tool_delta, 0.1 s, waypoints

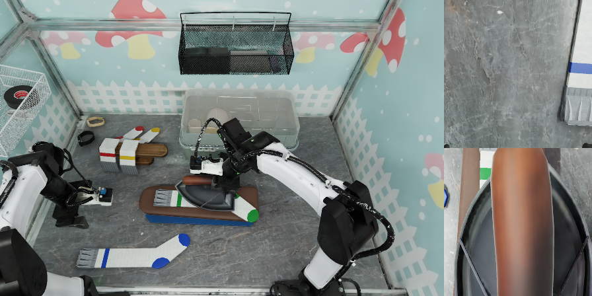R -9 701 407, -48 87 8, 2 -8 100, 28. L -382 737 324, 17 99 1, 9 -1 -100, 84. Camera 871, 1 79 61, 100 -2 0

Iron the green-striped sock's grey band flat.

R486474543511492506472 L500500500500500500500
